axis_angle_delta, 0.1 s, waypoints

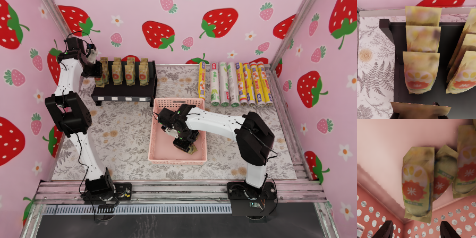R 187 -36 81, 4 -10 -99, 84 -53 9, 54. L 537 404 171, 54 -2 -84, -5 -100 -1, 32. Camera -167 -3 889, 51 1 -86, -1 -100 -1

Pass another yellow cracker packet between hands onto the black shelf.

right position: -0.1 -0.4 -1.8; rotation: -0.17 -0.24 0.96 0.4; gripper: 5.3
left position: 0.7 -0.3 -0.5; rotation: -0.13 -0.14 0.98 0.6; gripper: 3.0
